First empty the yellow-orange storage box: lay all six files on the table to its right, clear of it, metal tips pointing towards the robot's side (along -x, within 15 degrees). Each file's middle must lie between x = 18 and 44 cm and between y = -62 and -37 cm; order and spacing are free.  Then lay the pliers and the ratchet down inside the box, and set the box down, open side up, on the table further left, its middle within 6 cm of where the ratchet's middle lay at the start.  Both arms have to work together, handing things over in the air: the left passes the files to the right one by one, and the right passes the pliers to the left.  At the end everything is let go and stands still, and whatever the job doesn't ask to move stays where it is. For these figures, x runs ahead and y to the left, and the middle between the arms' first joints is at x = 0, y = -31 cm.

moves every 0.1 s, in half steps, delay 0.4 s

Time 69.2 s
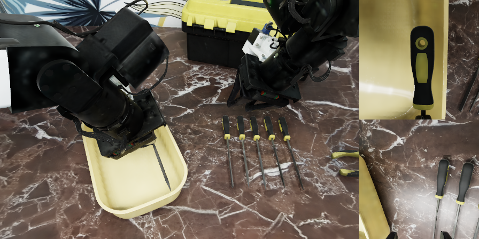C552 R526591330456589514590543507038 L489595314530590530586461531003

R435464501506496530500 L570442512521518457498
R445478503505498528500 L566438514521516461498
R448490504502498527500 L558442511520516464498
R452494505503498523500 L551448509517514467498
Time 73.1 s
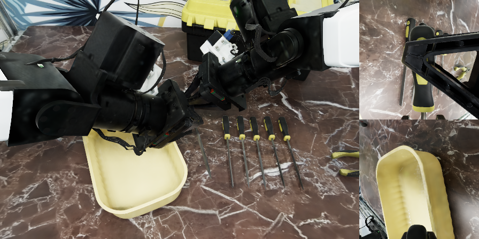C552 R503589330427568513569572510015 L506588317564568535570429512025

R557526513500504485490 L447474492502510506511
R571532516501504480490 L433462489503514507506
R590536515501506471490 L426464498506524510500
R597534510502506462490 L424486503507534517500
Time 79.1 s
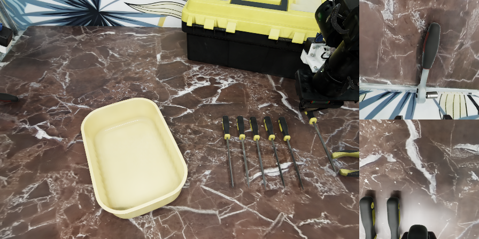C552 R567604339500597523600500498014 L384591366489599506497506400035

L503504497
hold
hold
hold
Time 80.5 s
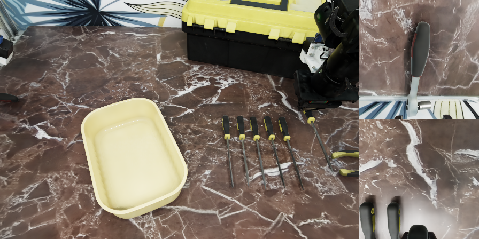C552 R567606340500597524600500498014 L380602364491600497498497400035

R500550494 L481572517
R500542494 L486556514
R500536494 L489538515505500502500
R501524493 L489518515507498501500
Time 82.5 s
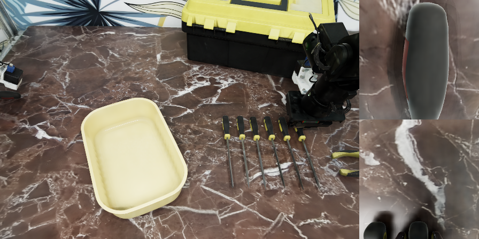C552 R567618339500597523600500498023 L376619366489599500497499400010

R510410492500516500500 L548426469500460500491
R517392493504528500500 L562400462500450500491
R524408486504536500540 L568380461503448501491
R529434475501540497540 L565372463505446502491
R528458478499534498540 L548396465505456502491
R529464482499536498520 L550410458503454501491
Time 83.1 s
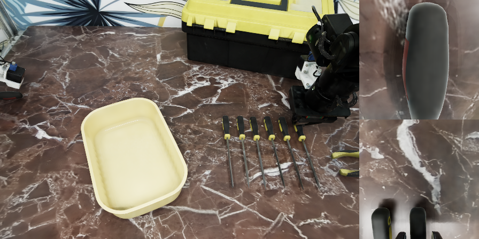C552 R568610338501597523600501494023 L380616363491599496512497401010

R533462484501540497510 L559418454500452500491
R529462490505534496500 L550430460500460500491
R529460490507536495500 L561428458503458501491
R530460490507538495500 L566430451503454501491
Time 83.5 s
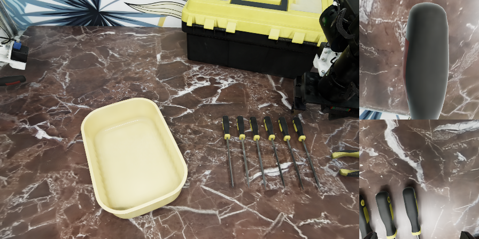C552 R570604335504598520598501478081 L387604360490599496533499406010

R527464493506532498500 L554438458503462501491
R530466490505534496500 L564442456504460500491
R531464487505538496500 L569448452506454500491
R527464491507532495500 L560456456504460500491
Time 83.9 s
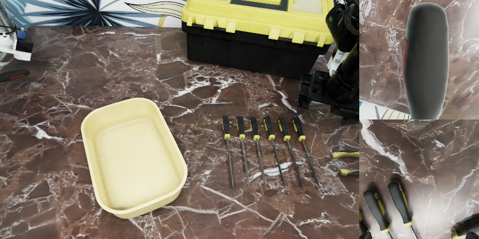C552 R573602332507598519593500463081 L394598355491599492551497414010

R529462490507534495500 L568458459508458499491
R532462489507536495500 L573462457509456501491
R529466490507532495500 L565468458506460500491
R530464490507534495500 L571468462508458499491
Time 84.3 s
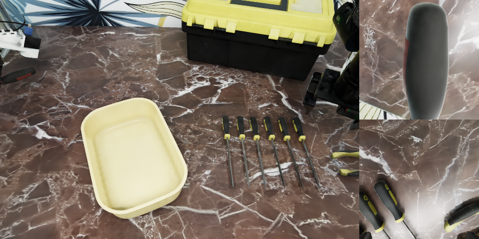C552 R576600329510598517586499450081 L403595349491599488565497424010

R531462487507536495500 L573470461511454500491
R530464490507534495500 L562472462508458499491
R530462490506536493500 L568470461511456500491
R532462489506538493500 L573470461513454499491
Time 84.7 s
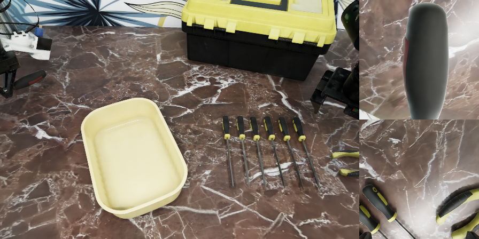C552 R578599327513598515578499438081 L413594343492599487576498436010

R529464490506532493500 L562474462510458498491
R531464487506534493500 L570474460510456498491
R533462484506536493500 L573476461510452498491
R530462488506532493500 L561476464508458499491
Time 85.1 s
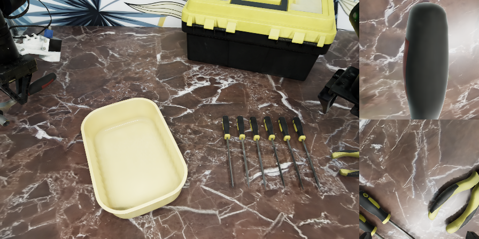C552 R581597325515598512568499426081 L422594337493599486587499451010

R531462485506534493500 L568476461507456497491
R533462484504536494500 L571476458508452499491
R531464485504532494500 L559478460508456499491
R533464484504534494500 L567478457507456497491
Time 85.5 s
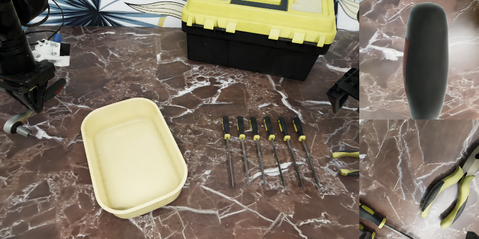C552 R584595322518598510556498417081 L433594330495599485594500467010

R531464481504536494500 L569478457507452497491
R530464483504532494500 L558478461507456497491
R529464482505534491500 L565478458507454497491
R531464481503536492500 L569480457507450497491
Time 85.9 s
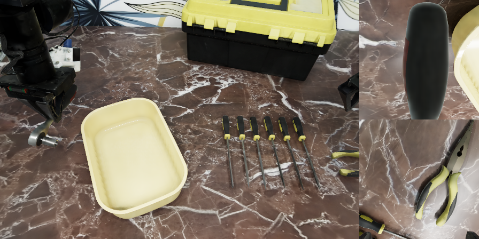C552 R587594321519598507543499410081 L443593325496599485599501484010

R529466482503532492500 L558480461506456498491
R528466484503528492500 L558480461506458498491
R523470486503522492500 L551480466506460498491
R521470487503520492500 L545480467506462498491
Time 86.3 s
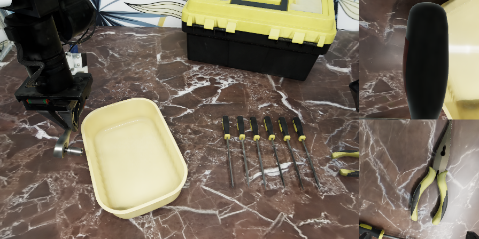C552 R589592318520598504529498404081 L452593319498599486600503503010

R520468490503518492500 L541480468506466498491
R518470492503514492500 L526480479505474496491
R517472493503508492500 L520480481506478498491
R515474494503506492500 L518480482506482498491
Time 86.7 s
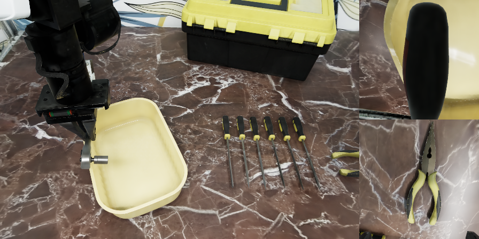C552 R591591316520598502518498402081 L461594314499599486598503519010

R514476497503504492500 L519480479506484498491
R514476497503504492500 L518480480505484496491
R514476497503504492500 L517480482505484496491
R512478497503504492500 L517478482505486496491
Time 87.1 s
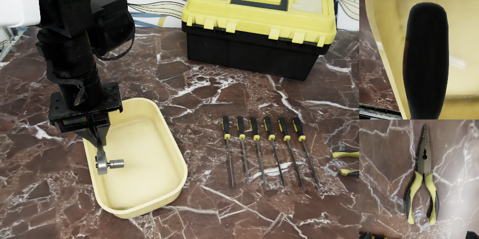C552 R592590316520598501514498401081 L465594312500599486596504529010

R507486497502502495500 L518478482505488496491
R506494498 L513478484505490496491
L508478488505492496491
L503478490505494496491
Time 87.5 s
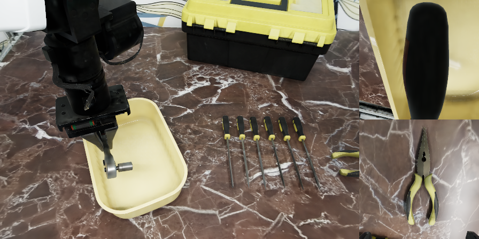C552 R593588316523597502513499401081 L468594310501599486594504535010

L501478491505496496491
L501478491505498496491
L501478491505498496491
L501482491
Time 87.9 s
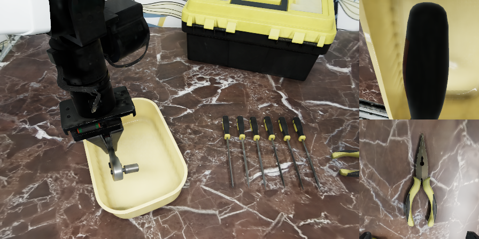C552 R594587315524597502512499401081 L470594309501599487592504538010

L501490491
L498500494
L496504495
L497502497
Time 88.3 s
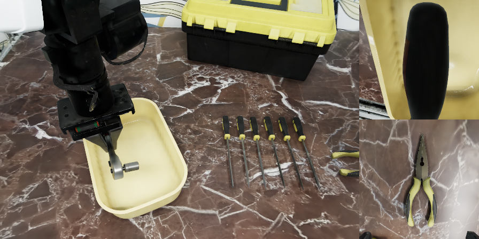C552 R594587315524597502512499401081 L470591309504599489592501539010

hold
hold
hold
hold
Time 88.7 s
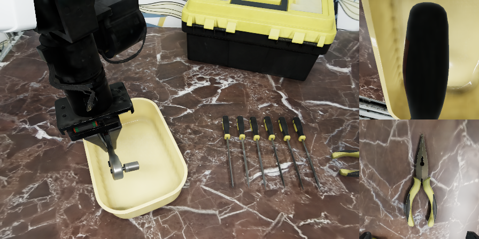C552 R594587315524597502512499401081 L470591308504599489592501539010

hold
R488530498 L501530502
R479558496500502500500 L501562502
R473574492 L502576504
R473584492 L506582510
R478584498 L512580519507500495491
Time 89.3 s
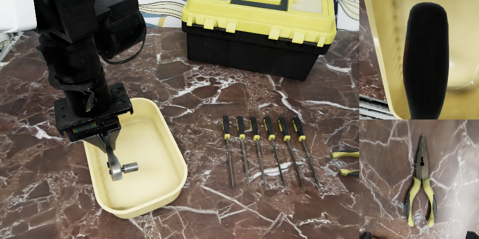C552 R594587315524597502512499401081 L470591308503599489592501539010

R481578501502506499500 L515574520507502497491
R486574502 L512562519507502497491
R491566504 L513548521507500495491
R494560500 L511538517507500495491
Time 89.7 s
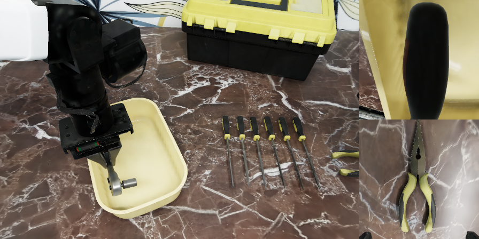C552 R590599314524597501512498401081 L468603305502599486592504539010

R495554498 L508534514
R495546498 L507528512
R496540495 L505522511
R495536493 L504518509
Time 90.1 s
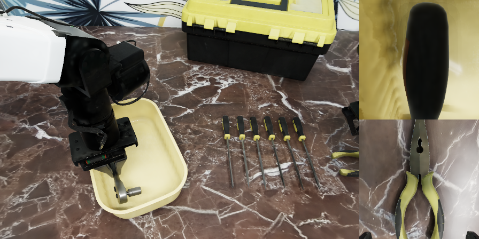C552 R589608314524597501511499401081 L469611306503599487592502539010

R494534492 L502518506
R495532489 L502518504
R495530487 L502516504
R494528485 L500514506
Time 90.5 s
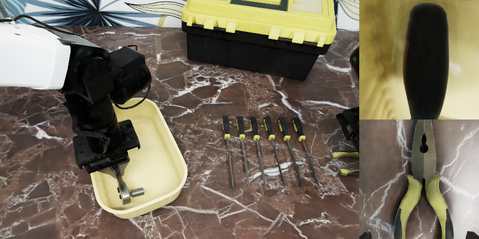C552 R589613315524597503510501401081 L470613307504599489592501539010

R494526485 L500514504
R493522483 L500514504
R493518483 L501512502
R495518483494500500500 L502508504
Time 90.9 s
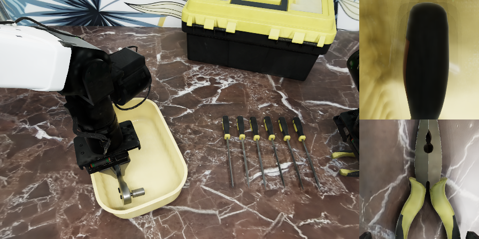C552 R589615316524597504510501401081 L470613307504599489592500539010

R494518481494500500500 L502502504
R494518481494500500500 L499502503
R495514483494500500500
R497508493
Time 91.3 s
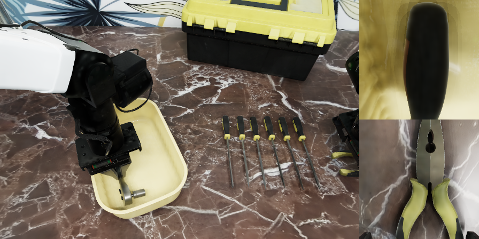C552 R589616316524597504510502401081 L470615307504599489592501539010

R499502498498502501460 L499500498501502502519
R499502498500500500460 L497500499501502502519
R499500498500500500460 L497500499501500502515
R500500500500500500460
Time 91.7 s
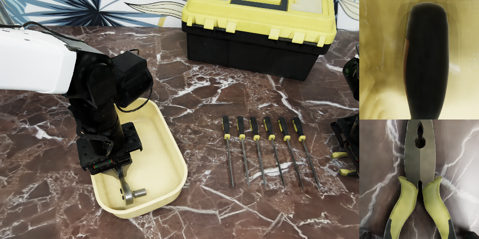C552 R589618314524597502510499401081 L470615307504599489592500539010

R500500500500500500460
R500500500500500500460
hold
hold
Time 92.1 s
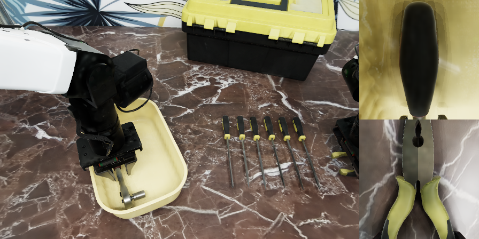C552 R589618314524597501510499401058 L470615308504599489592501539028

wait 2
R494456500503496503490 L500462500
R489410500507494506490 L500424500
R474388504516484517490 L508398508504502488500
R462382513528478525490 L517384515510502477500
R452400509530470531490 L518406512512502467522
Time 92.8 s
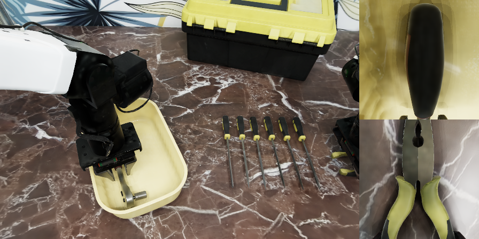C552 R589618314524597501510499401058 L470615307503599489592502539028

R448418504527466534490 L520430511510502461522
R441424509530464535490 L525452513510504457512
R440422516534464536490 L531462518513506453500
R434424518537462537490 L536466520515506453500
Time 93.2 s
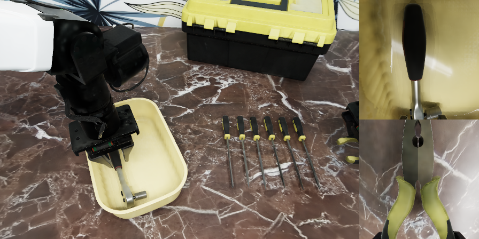C552 R584603314515598513517510402058 L471601309510599494592493539038

R430428520539462538490 L543462526518506449500
R426434520541462537490 L544460529522506448500
R422440521542462539490 L545458531523506445500
R417446523544462538490 L546456533525508444500
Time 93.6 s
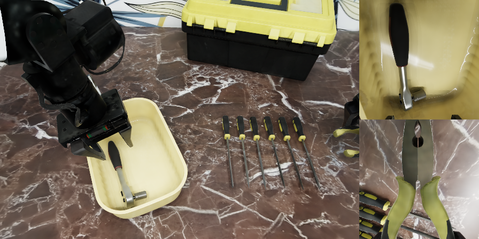C552 R577595313496597525528525407058 L472596310527596498589476539050

R412446528546462539490 L548452537525508444500
R406446530548462539490 L549448536527508444500
R403442531551462540490 L548444537527508444500
R402440534554462541490 L547442535528508443500
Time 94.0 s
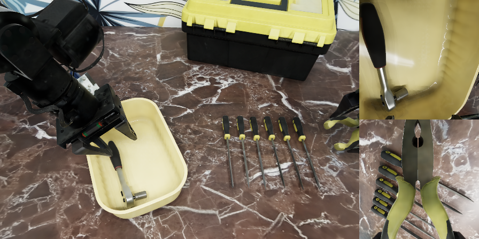C552 R568589313475590536534543416058 L475594312546589504582457537050

R402438536554464543490 L548438537530508442500
R402434536557464544490 L545436536530506442500
R402428536558464545490 L546432537530506442500
R402422534559464545490 L544428538530506442500
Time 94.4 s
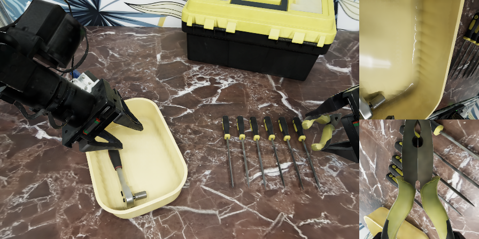C552 R555589313455579542537559429058 L478592315563577509571438533050

R402416534560464547490 L544424538532506441500
R402412534560464547490 L541422537532506441500
R402412534561464548490 L538422534532506441500
R402412530561464548490 L538422534532506441500
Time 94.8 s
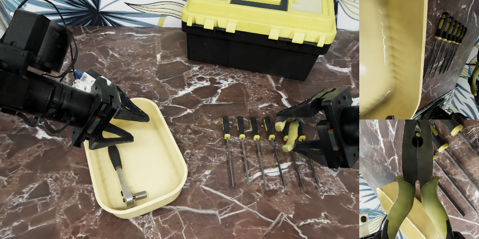C552 R543589314436563544535574443058 L483591318578561515556422528050

R407408525563466548490 L535426533531506444500
R431404522557474539490 L528430525529508454500
R439398521556476537490 L523428523528508458500
R447400518555476534490 L519428520530506462500
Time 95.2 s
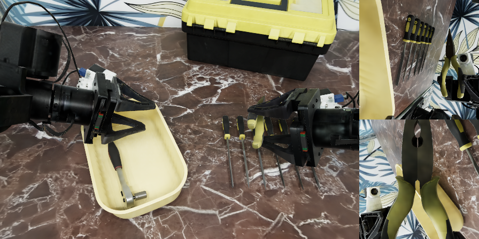C552 R530589316421544542527587459058 L487587322589541520537410521050

R446412511550476531490 L515438515527506465500
R454422504546478529490 L513446510524506469500
R461424501543480526490 L512446508524506473500
R468424500542482524490 L510448504522506476500
